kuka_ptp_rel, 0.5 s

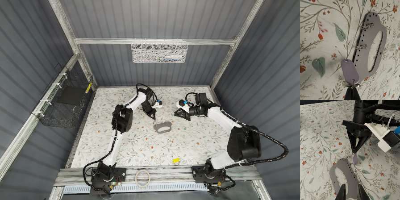R joints 7 90 62 -34 -56 -57, 322 -124 178, 16 86 -48, 98 -19 -1, 15. L joints -27 140 124 -79 32 31, 365 18 59, -32 -44 -84, -74 -44 51, 3. Camera -119 67 876, 63 -2 -78, -3 -100 1

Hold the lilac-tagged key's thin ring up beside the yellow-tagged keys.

R: PTP_REL {A1 2.98, A2 0.12, A3 0.48, A4 6.20, A5 -2.28, A6 6.40}
R: GRIP(15.0)
L: PTP_REL {A1 0.43, A2 -11.78, A3 -9.62, A4 11.24, A5 3.65, A6 -1.55}
L: GRIP(0.0)
